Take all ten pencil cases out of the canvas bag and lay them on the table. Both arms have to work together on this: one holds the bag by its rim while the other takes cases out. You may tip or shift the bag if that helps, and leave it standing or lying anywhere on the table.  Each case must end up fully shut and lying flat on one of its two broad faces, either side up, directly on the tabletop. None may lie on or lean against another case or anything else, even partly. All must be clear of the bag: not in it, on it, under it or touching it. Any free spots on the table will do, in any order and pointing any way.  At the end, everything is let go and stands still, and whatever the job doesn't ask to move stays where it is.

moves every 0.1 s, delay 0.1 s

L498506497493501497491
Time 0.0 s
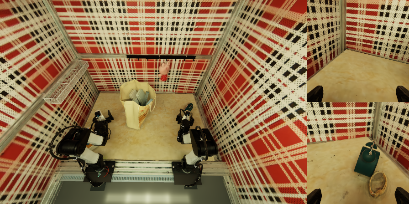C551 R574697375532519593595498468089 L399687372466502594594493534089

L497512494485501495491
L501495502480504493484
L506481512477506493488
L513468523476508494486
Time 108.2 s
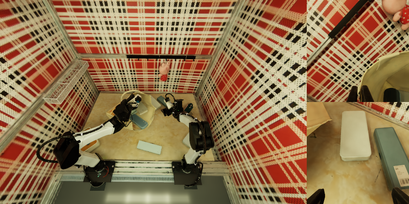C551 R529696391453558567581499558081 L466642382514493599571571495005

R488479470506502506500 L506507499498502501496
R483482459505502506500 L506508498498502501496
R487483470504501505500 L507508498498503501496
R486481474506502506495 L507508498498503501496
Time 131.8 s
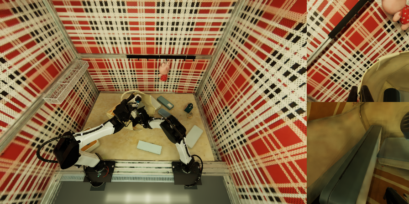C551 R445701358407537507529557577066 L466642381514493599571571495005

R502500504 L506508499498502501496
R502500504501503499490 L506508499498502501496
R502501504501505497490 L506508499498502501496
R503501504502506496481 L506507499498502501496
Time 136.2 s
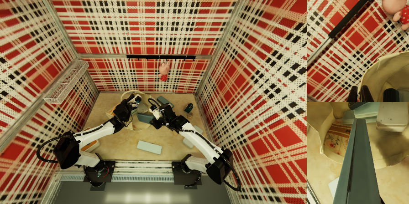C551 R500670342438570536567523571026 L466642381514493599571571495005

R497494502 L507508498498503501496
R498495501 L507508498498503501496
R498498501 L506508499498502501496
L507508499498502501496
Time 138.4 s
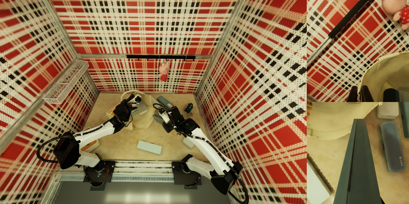C551 R526671340474582550577487562026 L466642381514493599571571495005

R551536506497508467490 L506507499498502501496
R551539505495509466490 L507508499498502501496
R552536504495508465490 L507508499498502501496
R552532503495508466490 L506507499498502501496
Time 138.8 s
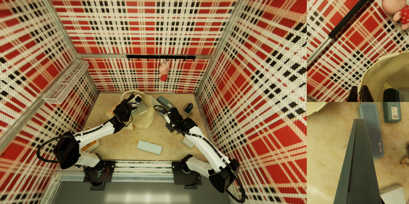C551 R537678343498585552576468556026 L466642381514493599571571495005

R553528502496508466490 L506507499498503501496
R552526501496508466490 L507508499498503501496
R551523501496508466490 L507507498498503501496
R550520502495508466490 L507508498498502501496
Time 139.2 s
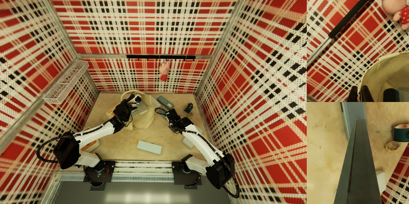C551 R549685345525584549569449552026 L466642381514493599571571495005

R547520501496508467490 L507508499498502501496
R544521500496507468490 L506508499498503501496
R536525497496505473490 L506507498498503501496
R529526497496504478490 L507508498498503501496
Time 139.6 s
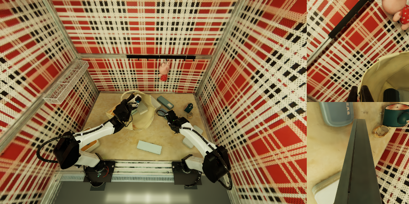C551 R560692347547576544558435550026 L466642381514493599571571495005

R521518496497503484490 L507508499498502501496
R516509496498502488490 L507508499498502501496
R513503495498502490514 L506508499498502501496
R512503493497502490507 L506507499498503501496
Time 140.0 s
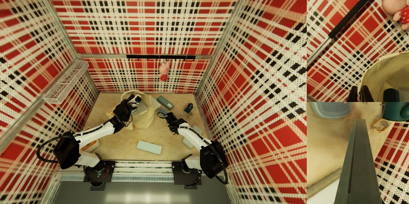C551 R563696348554572543553431549026 L466642381514493599571571495005

R513504491496502490506 L507507498498503501496
R512504490496501491500 L507507498498502501496
R510505490495501492500 L507507499498502501496
R507504492496501495500 L506508499498502501496
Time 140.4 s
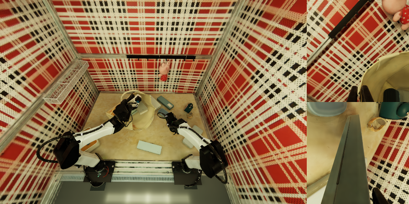C551 R565696348558569543550428548033 L466642381514493599571571495005

R504502495497500497500 L506508499498502501496
R499513492498500499510 L507507499498503501496
R494524489499500500510 L507507498498503501496
R491531488500501500516 L506507498498502501496
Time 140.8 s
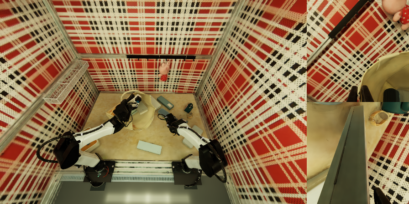C551 R567699345561568540547428551040 L466642381514493599571571495005

R487528493502501502511 L507508499498502501496
R488522498504501503506 L507507499498503501496
R491512502506502504500 L506508499498502501496
R491510502505501504511 L506508499498502501496
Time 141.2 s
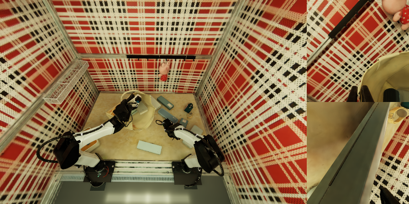C551 R565708341563568538545429554053 L466642381514493599571571495005

R491509502505501504511 L507508499498503501496
R492510500504501503506 L507507499498503501496
R493510500503501503500 L506507499498502501496
R493509500503501502500 L507507498498502501496
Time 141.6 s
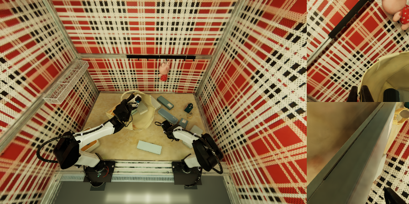C551 R563711340562568539546428552063 L466642381514493599571571495005

R493509500503500502500 L507508498498503501496
R493509500502500502500 L506508499498502501496
R494507500502500503500 L507508499498502501496
R494504502502501503500 L506507499498502501496
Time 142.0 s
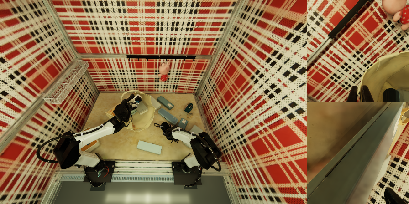C551 R563713339562568539546428552063 L466642381514493599571571495005

R495502502502501503500 L506508499498502501496
R495502502502500502500 L506507499498502501496
R495501502502500502500 L507508499498502501496
R495501502502500502500 L507508499498503501496
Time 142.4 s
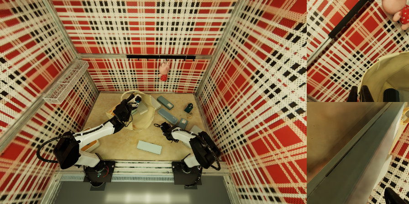C551 R562714339562568539546428551063 L466642381514493599571571495005

R497501502 L506508499498502501496
R498501501 L507507498498502501496
L507508498498503501496
L506508499498502501496
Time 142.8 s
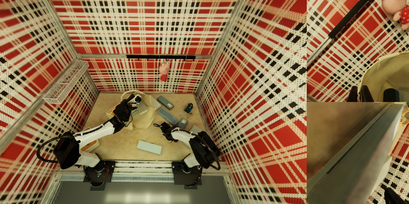C551 R562714340562568540547427550063 L466642381514493599571571495005

L506508499498502501496
L507508498498503501496
L506507499498502501496
L506508499498502501496
R491504491 L506508499498502501496
R483508482 L506507498498503501496
R474505482503502507500 L507507498498503501496
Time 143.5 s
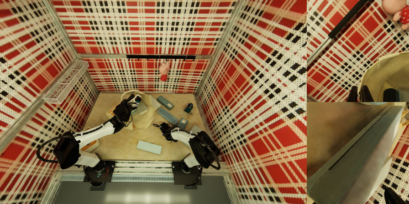C551 R559715339561568542547427549063 L466642381514493599571571495005

R474499485505507512500 L507508499498502501496
R475492494508511519500 L506508499498502501496
R472488500510512522500 L507508499498503501496
R470486503511512524500 L506507499498502501496
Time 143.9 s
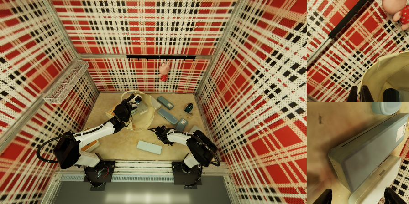C551 R551716336555571544556430544063 L466642381514493599571571495005

R469485503511512525500 L506508499498502501496
R469485504510512525500 L507508499498503501496
R469484504510512525500 L507508499498503501496
R467483504510511525500 L507507498498502501496
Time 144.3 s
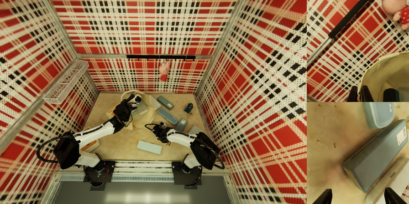C551 R542712337543577548574440530063 L466642381514493599571571495005

R466481505511511526500 L507507498498502501496
R466480505511511527500 L506507499498502501496
R466478506511511528500 L506507499498502501496
R464477507511511528500 L507508499498503501496
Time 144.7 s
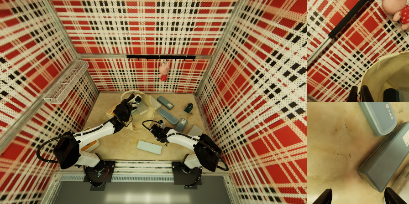C551 R534709338531580552588455517063 L466642381514493599571571495005

R463476508511511529500 L507508499498503501496
R462474508511511529500 L507508499498502501496
R463473508510511529500 L507508499498502501496
R462471508510511530500 L506507499498502501496
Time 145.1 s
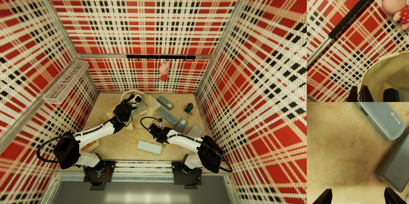C551 R524704339518580557597475504063 L466642381514493599571571495005

R462470509510511530500 L506507499498502501496
R462469508510511531500 L507508499498502501496
R462468508510511531500 L506508499498502501496
R462466508510511531500 L506507499498502501496
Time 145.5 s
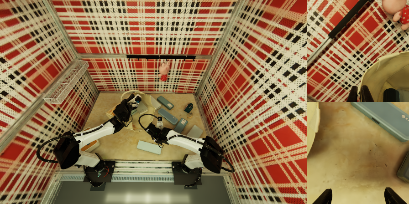C551 R515699340506578563600498493063 L466642381514493599571571495005

R463464508510511532500 L506507499498502501496
R463463508510511532500 L506508499498502501496
R465461509509512532500 L507508499498503501496
R465459509509512532500 L506508499498502501496
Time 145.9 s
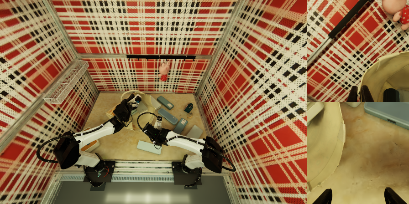C551 R506694341493573568596524484063 L466642381514493599571571495005

R466458510510512532500 L507507498498503501496
R467459509510512531500 L506508499498502501496
R469460508509512531500 L506508499498502501496
R469458509509512531500 L507507499498503501496
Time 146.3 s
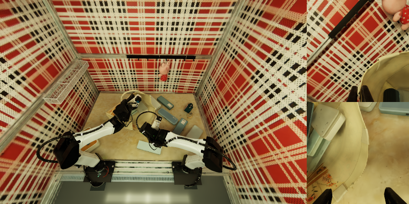C551 R497686341482565574584549478063 L466642381514493599571571495005

R469459509509512531500 L507508499498503501496
R470459508508512531500 L506508499498502501496
R471459508508512531500 L506507498498502501496
R479465508507509524500 L507508499498502501496
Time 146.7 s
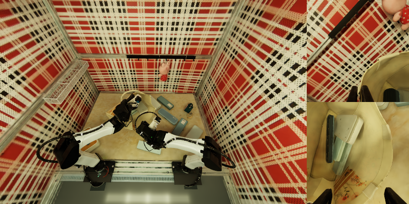C551 R488679342474555579567569473063 L466642381514493599571571495005

R487472508505507516500 L506508499498502501496
R494479507504504510500 L506508499498502501496
R495482506504503507500 L506507499498502501496
R496485505504502505500 L506507499498502501496
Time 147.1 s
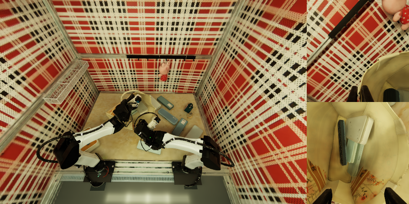C551 R485675342472550582556578472063 L466642381514493599571571495005

R497486504503502504500 L507508499498503501496
R497487504503501504500 L506508499498502501496
R497491502502500503500 L507508499498502501496
R499496501 L506507499498502501496
